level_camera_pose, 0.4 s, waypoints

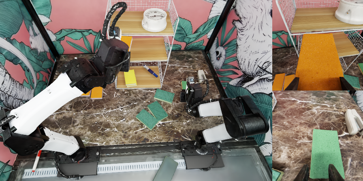R 310 778 533, 10 54 84, 99 -11 -5, 33. L -62 424 468, 13 38 92, 99 -1 -14, 54. Camera 838, 0 82 57, 100 0 0
R577694383510554584599489495033 L484606367513538592599499486054

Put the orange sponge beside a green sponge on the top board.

R581694382506553584600497495034 L484600368515539591599500484013
